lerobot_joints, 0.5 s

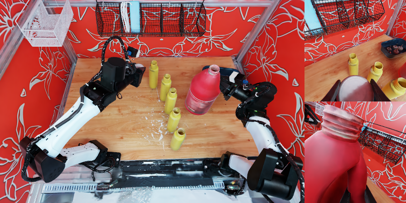R joints -11 64 35 33 -64 -16, 318 -213 299, 61 79 2, 75 -58 32, 15. L joints -30 62 62 -19 -6 -1, 323 131 331, 86 -39 -33, -41 -91 -1, 46. Camera -165 44 871, 51 3 -86, 8 -100 1
{"right_j1.pos": -10.9, "right_j2.pos": 64.2, "right_j3.pos": 35.0, "right_j4.pos": 32.7, "right_j5.pos": -63.7, "right_j6.pos": -16.0, "right_grip.pos": 16, "left_j1.pos": -29.8, "left_j2.pos": 62.3, "left_j3.pos": 61.8, "left_j4.pos": -19.4, "left_j5.pos": -6.3, "left_j6.pos": -1.1, "left_grip.pos": 49}

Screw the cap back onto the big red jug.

{"right_j1.pos": -10.7, "right_j2.pos": 63.3, "right_j3.pos": 34.9, "right_j4.pos": 31.5, "right_j5.pos": -63.3, "right_j6.pos": -16.9, "right_grip.pos": 0, "left_j1.pos": -29.7, "left_j2.pos": 62.3, "left_j3.pos": 61.7, "left_j4.pos": -18.8, "left_j5.pos": -6.3, "left_j6.pos": -1.1, "left_grip.pos": 42}
